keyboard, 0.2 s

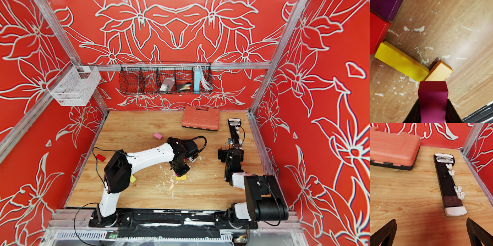R 249 813 470, 18 44 88, 98 -15 -12, 93. L -45 822 339, 1 100 0, 61 -1 -80, 28. Camera 899, -2 77 64, 100 2 0

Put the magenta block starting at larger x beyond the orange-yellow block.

L> d36 f3 s7 e16 x13
